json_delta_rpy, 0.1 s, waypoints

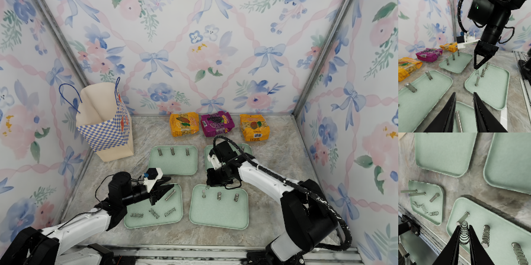R 281 -87 96, 15 46 -88, 22 -88 -42, 17. L 258 74 152, 43 -87 -25, -89 -45 1, 30. Camera -103 -56 878, 64 1 -76, -3 -100 -3

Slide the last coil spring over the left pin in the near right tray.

{"right": {"position": {"x": -3.7, "y": 7.3, "z": 1.7}, "rotation": {"roll": 0.3, "pitch": 0.0, "yaw": -0.1}, "grip": 0.00}, "left": {"position": {"x": 0.5, "y": 0.1, "z": -0.2}, "grip": 0.34}}
